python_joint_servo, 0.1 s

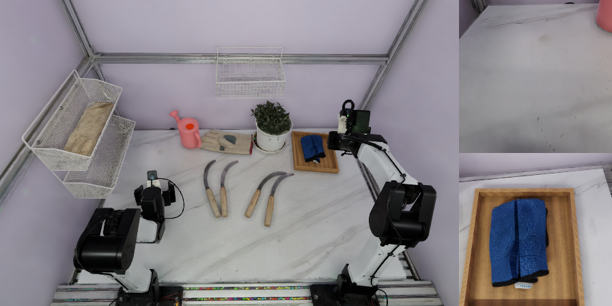R joints -6 103 86 -28 0 0, 501 -357 190, 69 -8 -72, -11 -99 0, 32. L joints -1 91 17 52 -16 1, 369 337 77, 90 24 -37, 22 -97 -11, 93. Camera -127 64 887, 63 -1 -78, -1 -100 1
right.servo_j([-0.112, 1.803, 1.509, -0.497, -0.004, -0.008])
right.gripper.move(0.032)
left.servo_j([-0.018, 1.589, 0.295, 0.906, -0.272, 0.013])
left.gripper.move(0.093)

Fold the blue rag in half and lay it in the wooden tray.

right.servo_j([-0.113, 1.807, 1.506, -0.496, -0.005, -0.009])
right.gripper.move(0.034)
